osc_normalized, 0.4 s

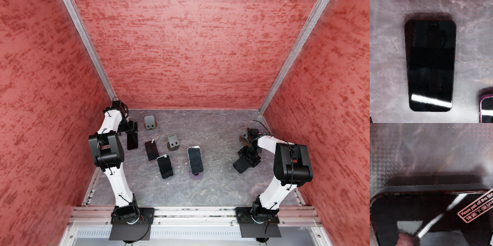R 290 -330 15, 0 0 -100, -80 -59 1, 71. L 437 406 111, 19 4 -98, 23 -97 0, 94. Camera -118 59 877, 64 -1 -77, 0 -100 1

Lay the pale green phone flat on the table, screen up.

[-0.001, -0.001, 0.002, 0.001, -0.006, -0.010, -1.00, 0.000, 0.000, 0.000, 0.000, 0.000, 0.000, -1.00]
